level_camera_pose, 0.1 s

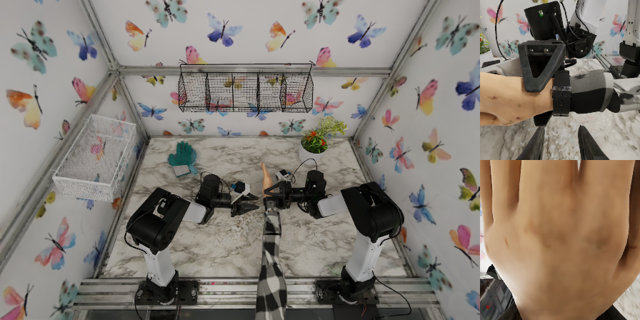R 113 744 425, -100 5 -1, 5 100 -2, 61. L 62 746 396, 99 14 1, 1 -2 -100, 32. Camera 881, 1 78 63, 100 -1 0
R528686356400505499505600498061 L516686349599514501501498400032

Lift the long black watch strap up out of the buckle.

R528686356400505499505600498021 L518684349599512501502498400032
